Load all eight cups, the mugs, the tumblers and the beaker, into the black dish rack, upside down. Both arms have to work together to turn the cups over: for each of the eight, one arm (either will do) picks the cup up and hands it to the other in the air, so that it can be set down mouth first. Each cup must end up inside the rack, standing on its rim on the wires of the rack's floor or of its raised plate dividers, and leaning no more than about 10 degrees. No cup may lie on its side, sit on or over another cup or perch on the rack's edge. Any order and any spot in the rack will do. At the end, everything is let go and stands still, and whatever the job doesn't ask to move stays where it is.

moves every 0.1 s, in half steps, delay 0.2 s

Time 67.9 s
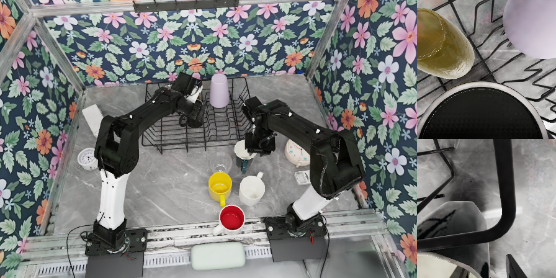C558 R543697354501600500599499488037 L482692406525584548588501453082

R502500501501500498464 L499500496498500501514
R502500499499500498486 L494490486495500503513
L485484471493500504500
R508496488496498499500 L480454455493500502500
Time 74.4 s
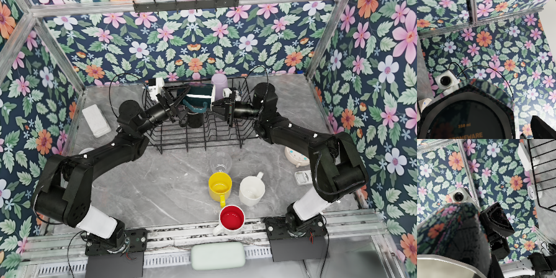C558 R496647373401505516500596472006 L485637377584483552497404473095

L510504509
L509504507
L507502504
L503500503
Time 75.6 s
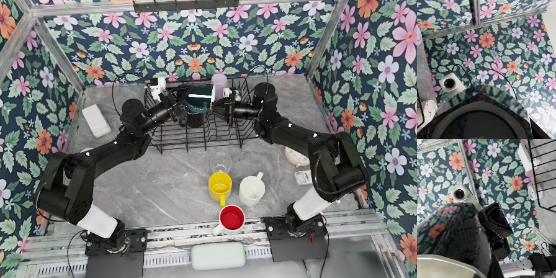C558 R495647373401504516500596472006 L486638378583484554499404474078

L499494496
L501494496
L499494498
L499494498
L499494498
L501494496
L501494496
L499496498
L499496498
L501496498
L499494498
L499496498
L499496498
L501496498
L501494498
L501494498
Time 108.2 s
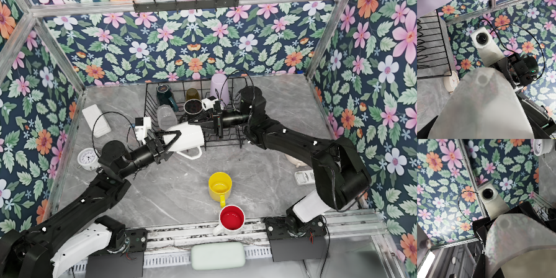C558 R484641352401503486507596473007 L476651345584498555514404476078

hold
L498504499
L498504499
L498504499
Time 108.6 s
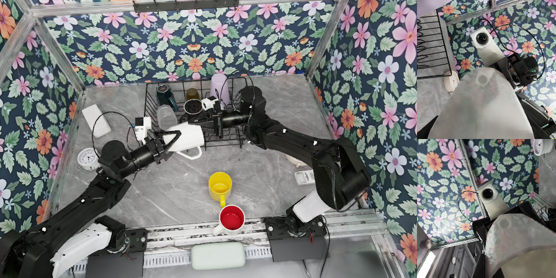C558 R484641352401503486507596473007 L476651345584498555514404476078

L499504502
L500504500
L500504500
L500504500
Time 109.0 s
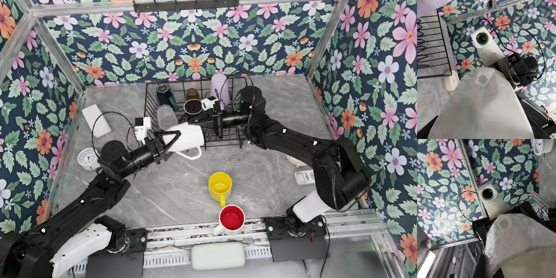C558 R484641352401503486507596472007 L476651345584499555514404476078

L499504502
L500504500
L500504500
L502504501
hold
L500504500
L499504502
L500504500
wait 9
R499500502500500500531 L500504500
R499500502500500500531 L501506498
R500502500500498500521 L495504495498502499490
R501504498 L490492491503504497490
R507504498496496499500 L475498485500504500490
R515506500496494499500 L461506483498502501490
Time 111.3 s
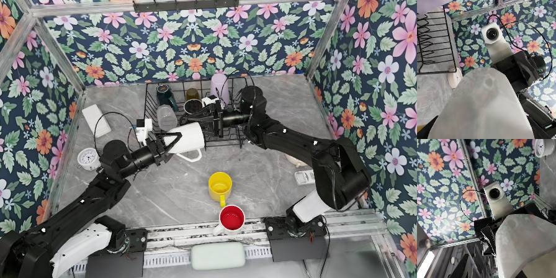C558 R484641352401503486506596474037 L476653345584503554516404479078

R533510507497496497500 L455510506492494514490
R552512515495496496500 L458514530487488525490
R556522528497504495500 L468506568480482548490
R551528533500508492500 L473496596478478564490
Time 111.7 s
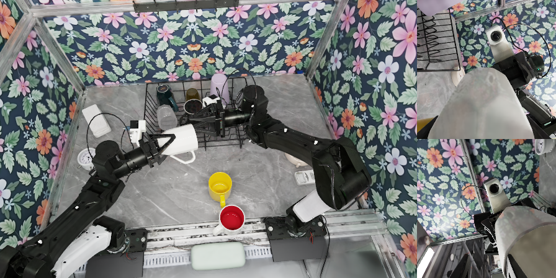C558 R487641353401503484506597475037 L470654344583507555520404482078

R527554530505512483500 L479466604487486577490
R505580533507516475500 L477446597497496584490
R481604530520518460500 L472456577497510591490
R466622532531522449500 L467480559494520596490
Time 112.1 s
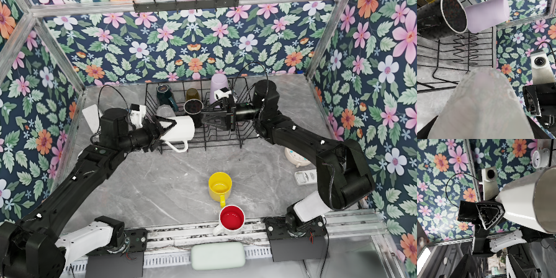C558 R494641358401504490506598483037 L467655360569544558552415503078

R462642516541514435500 L459516534484536601490
R466664501545506423500 L453538520476546606490
R485680487545494413500 L449546511474556601490
R501682473547484407500 L449546504471562596490
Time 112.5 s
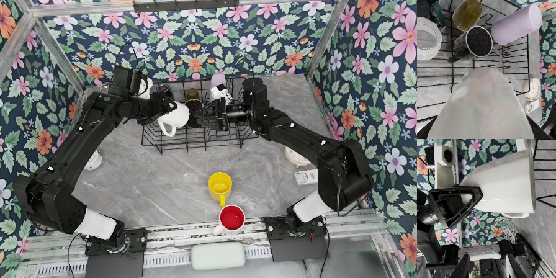C558 R488648361402521501521597507037 L462652373544576548586449501078

R520672458548470403500 L461546514480558578490
R536662446546460403500 L473548528491552560490
R553648438542450404500 L488572528500536535490
R567640434537444405500 L501590532510520517490
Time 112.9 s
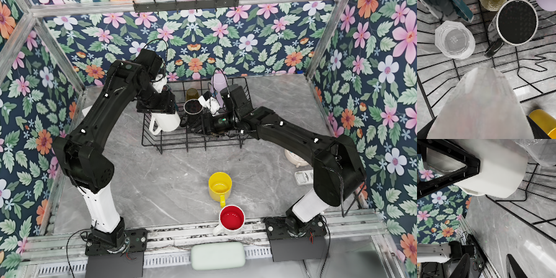C558 R484664358415553506551577539037 L458661379515595526597490478078

R578626429533438405500 L502586515507510506490
R587616427529432406500 L504566507508504500490
R598600426522428408500 L506514510513500497490
R606588428520424408500 L506486510514498496490
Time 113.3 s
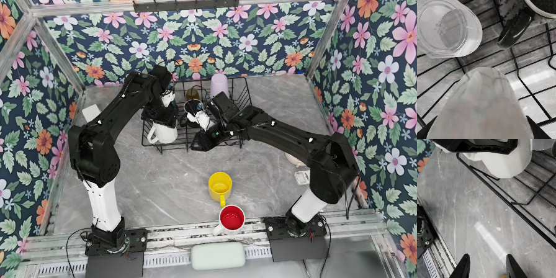C558 R488676350438578506558540571037 L456679378506599515594500466078

R612574428513422410500 L507468510514498496490
R616562429509420411500 L506466510514498496490
R609552437504426418500 L506466508514498496490
R604544442501430423500 L506466508514498496490
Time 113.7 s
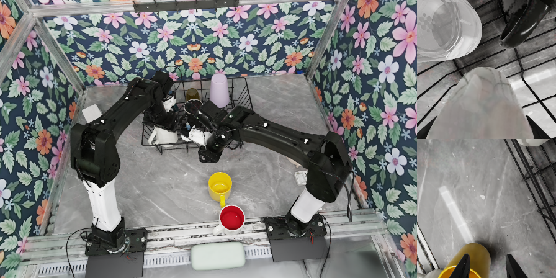C558 R496681343465593506535508593037 L456684378505599515594500466078

R584538453497448437500 L504466507512498495490
R565532462493464450500 L505466505512498495490
R554532470489480459500 L505468505511498497490
R549534472487490465500 L503476505509498496490
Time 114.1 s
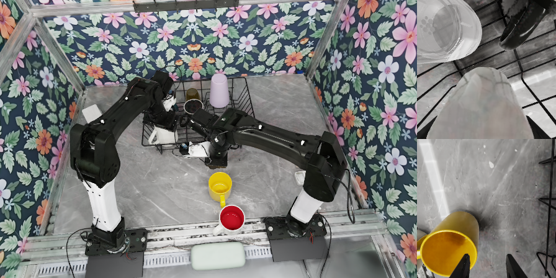C558 R502682339485598508504493600037 L456683379506599516594500466078

R549536472484496468500 L503488503
R548536470483500470500
R546536469483500470500 L499506502
R546536469483502470500 L499506502
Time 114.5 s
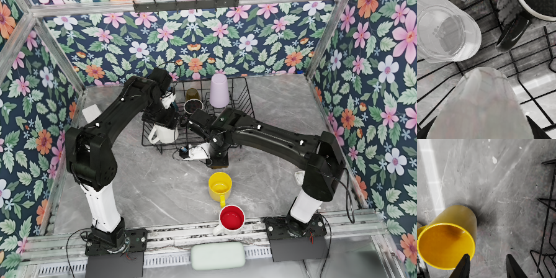C558 R503682339487599509497491600037 L456679379507597521594501465078

R544532471485502473500 L500506500
R536522475488502478500 L498506499
R531514480490502485500 L498506499
R523510486493502490500 L500504500
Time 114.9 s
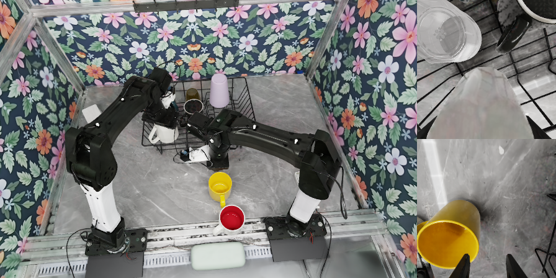C558 R505685337494600505496494600037 L456679379507597521594500466078

R515506490495502495500
R507504496
hold
hold
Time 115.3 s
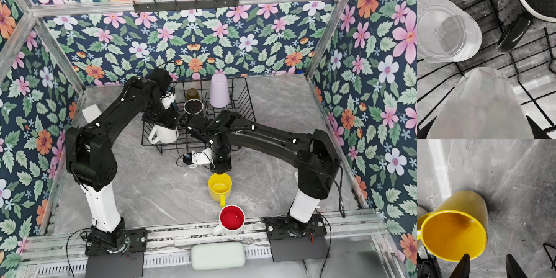C558 R509686335499600502496498600037 L456679379507597521594500466078

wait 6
R498498501
R498498501
R498498501
hold
R490514507503500505500 L497516512504502499490
R482530514506500508500 L493530523509504496490
R484556512506500508500 L487556515509504498490
R487570509505500505500 L481574503504504499490
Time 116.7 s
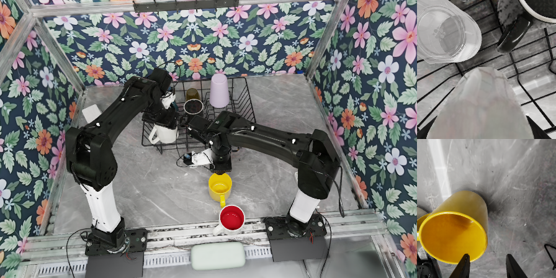C558 R508687335499600502497498600037 L457680380507597522594500466078

R493566504501500502500 L481558495500502500490
R496554501500500500500 L487532494502502499490
R498534501 L495508503505502497490
R500520500499500498500 L496506501
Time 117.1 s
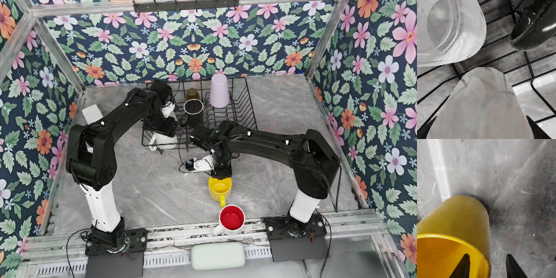C558 R509697335499600502497498600037 L454692378506598519594501466078

R499510502 L493508494
R498506501 L493508490
R498506501 L493508488
R498506501 L493508488
